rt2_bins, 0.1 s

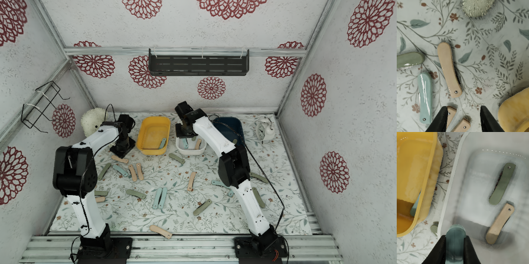R 480 12 124, 37 24 -90, 21 -96 -17, 22. L 406 308 72, 17 23 -96, 84 -54 2, 38. Camera -125 -53 879, 64 -1 -77, -1 -100 1

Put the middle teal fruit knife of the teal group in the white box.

0 129 128 126 128 128 127 255 127 130 126 129 129 132 152
